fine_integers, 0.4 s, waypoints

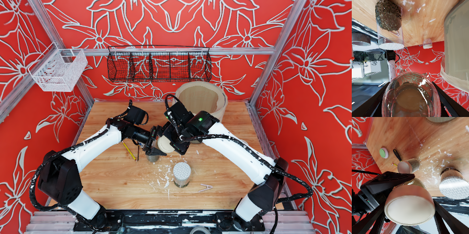R 251 0 261, 25 45 -86, -45 -73 -52, 81. L 256 12 224, -17 -88 -45, 97 -24 11, 79. Camera -122 -34 865, 65 0 -76, 0 -100 -1
25107,31,26110,-25148,7004,-1742,8118,25647,1154,22382,17694,12918,-9889,7947

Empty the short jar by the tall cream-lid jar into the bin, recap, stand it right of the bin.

24947,221,26130,-24920,7550,-1483,5760,25532,1114,22677,17632,12710,-9976,5850
